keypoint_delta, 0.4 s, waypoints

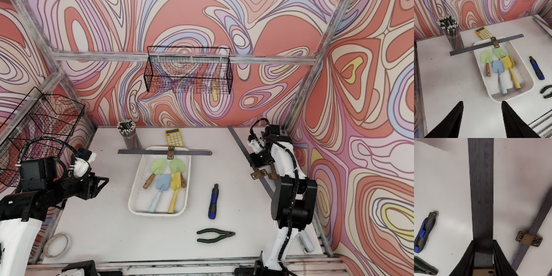R 241 788 511, -19 95 24, 92 9 37, 27. L -355 629 342, 31 68 67, 93 -8 -35, 59. Camera 910, 2 76 64, 100 -3 0

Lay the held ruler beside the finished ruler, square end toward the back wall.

R521539537535502519487499485 L494512495484534473475523478
